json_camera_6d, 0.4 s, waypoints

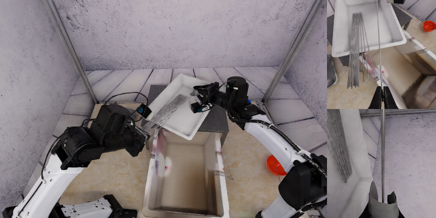R 144 -82 770, -68 -37 63, -15 -77 -62, 21. L -60 94 610, 55 5 83, 71 50 -50, 2. Camera 883, -4 -68 -74
{"right": {"position": [0.144, -0.082, 0.770], "rotation": [-0.719, 0.516, -0.466, -0.153, -0.772, -0.617], "gripper": 0.021}, "left": {"position": [-0.060, 0.094, 0.610], "rotation": [0.441, -0.866, -0.235, 0.709, 0.497, -0.500], "gripper": 0.002}}

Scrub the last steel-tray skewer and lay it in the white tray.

{"right": {"position": [0.092, -0.049, 0.728], "rotation": [-0.715, 0.530, -0.457, -0.147, -0.752, -0.642], "gripper": 0.018}, "left": {"position": [-0.058, 0.088, 0.609], "rotation": [0.436, -0.865, -0.249, 0.711, 0.501, -0.494], "gripper": 0.000}}
